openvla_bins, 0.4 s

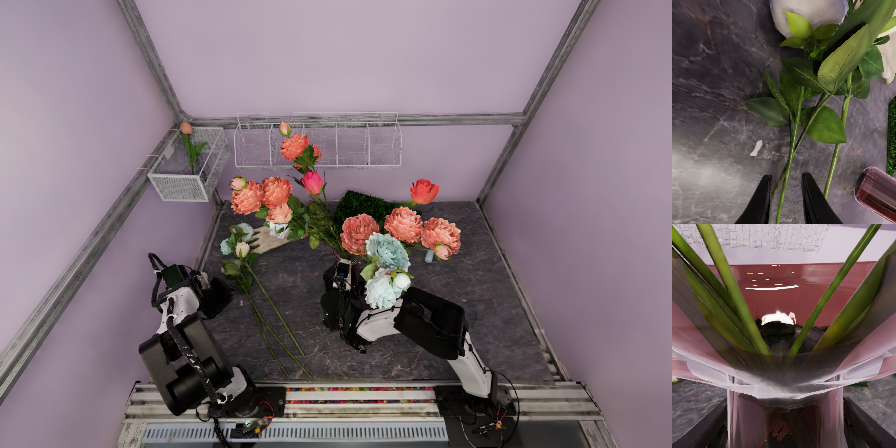R 40 134 868, 26 -73 63, 97 18 -18, 78. L -329 222 872, 29 13 95, 57 -82 -6, 22. Camera 878, -1 -65 -76

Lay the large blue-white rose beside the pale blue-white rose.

128 128 128 128 128 128 99 148 108 117 166 116 131 63
